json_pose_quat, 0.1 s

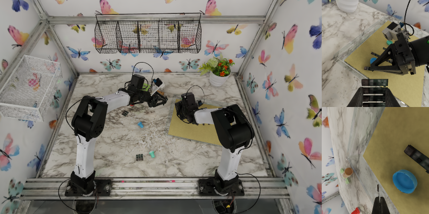R 428 -131 44, 67 28 -68, -62 -28 -73, 1. L 427 -42 117, 13 -88 -46, -92 -28 27, 31. Camera -142 -29 878, 57 0 -82, 0 -100 0
{"right": {"position": [0.428, -0.131, 0.044], "rotation": [0.330, -0.768, 0.502, -0.223], "gripper": 0.001}, "left": {"position": [0.427, -0.042, 0.117], "rotation": [0.393, 0.726, -0.453, 0.337], "gripper": 0.031}}

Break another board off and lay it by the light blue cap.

{"right": {"position": [0.426, -0.134, 0.037], "rotation": [0.329, -0.768, 0.505, -0.217], "gripper": 0.000}, "left": {"gripper": 0.020}}
